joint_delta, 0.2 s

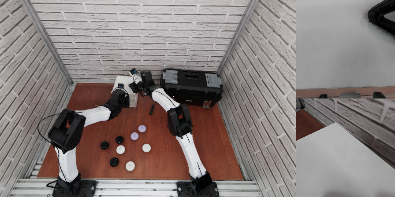R joints 27 144 129 -12 -17 -10, 601 51 157, 62 63 -46, 72 -69 1, 43. L joints -27 113 71 9 -20 -12, 506 108 118, 85 -6 -53, -7 -100 0, 46. Camera -116 -48 884, 63 -1 -78, 1 -100 1

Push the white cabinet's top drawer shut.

R500508512482498500499 L502502508511500503499
